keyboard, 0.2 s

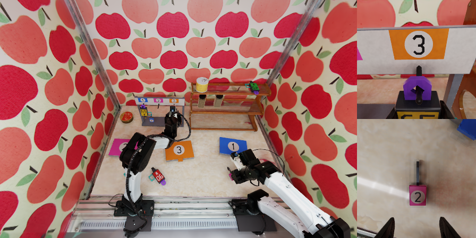R 325 821 277, -9 97 24, 94 0 33, 56. L -32 704 644, 4 10 99, 100 1 -4, 44. Camera 889, 0 77 64, 100 0 0

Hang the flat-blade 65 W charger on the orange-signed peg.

L> f1 w5 i1 x44
